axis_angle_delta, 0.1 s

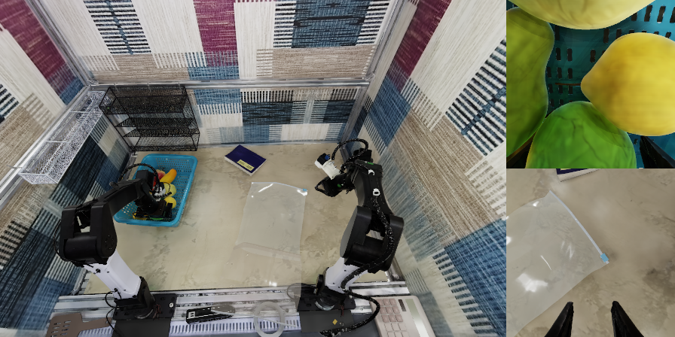R 363 -345 156, 42 44 -79, 60 -79 -13, 36. L 326 325 32, 6 0 -100, -7 -100 -1, 88. Camera -110 -75 883, 62 -1 -79, -4 -100 -2

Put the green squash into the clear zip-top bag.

right position: 0.0 0.0 0.0; rotation: -0.43 -0.67 0.60 0.1; gripper: 3.6
left position: 0.0 0.0 0.0; rotation: -0.96 0.03 0.26 0.6; gripper: 8.7
